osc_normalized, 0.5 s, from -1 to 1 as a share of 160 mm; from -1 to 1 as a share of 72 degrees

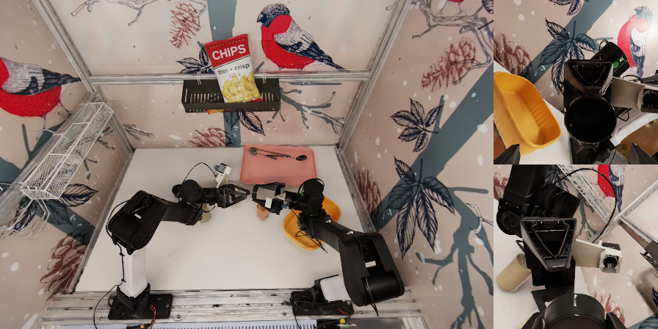R 297 -93 233, 27 96 0, 69 -19 70, 43. L 305 -49 212, -7 -99 13, -67 14 73, 79. Camera -124 -55 883, 65 0 -76, -2 -100 -1

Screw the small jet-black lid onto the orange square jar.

[0.049, -0.053, -0.114, -0.209, 0.078, -0.049, 0.35, -0.126, 0.046, -0.257, 0.123, -0.145, 0.198, -0.81]
